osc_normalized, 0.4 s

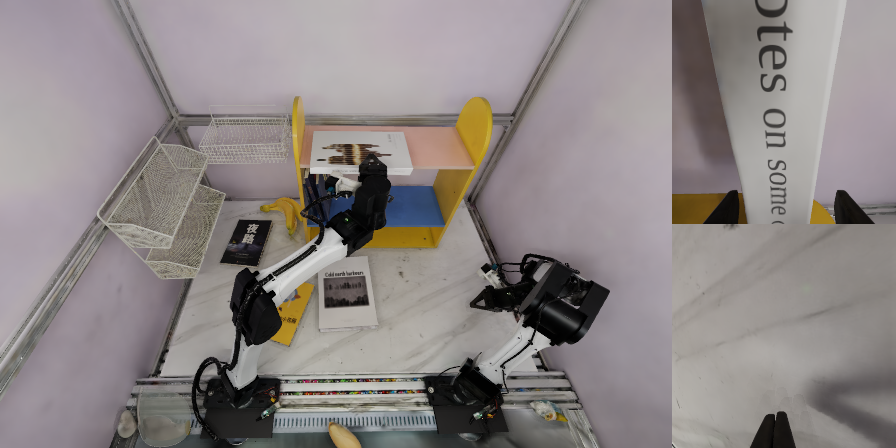R 238 -406 31, 14 56 -82, 5 -83 -56, 0. L 458 -47 421, 100 -3 2, -2 0 100, 50. Camera -117 50 893, 63 -1 -78, -1 -100 0

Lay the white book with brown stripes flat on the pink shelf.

[0.000, 0.000, 0.000, 0.000, 0.000, 0.000, 1.00, -0.111, 0.012, 0.004, -0.010, -0.010, 0.005, -0.07]
